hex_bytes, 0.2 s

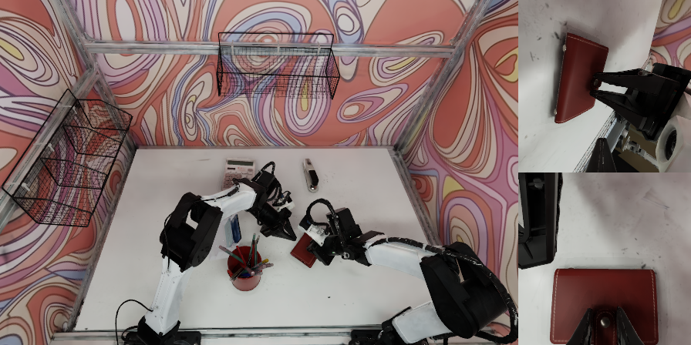R 181 858 392, -44 83 34, 60 0 80, 20. L 115 809 400, 74 56 -38, 57 -82 -10, 0. Camera 891, 1 77 63, 100 -1 0

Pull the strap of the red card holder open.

800800800800800800D7C81A7C686F8077E97F7FFF
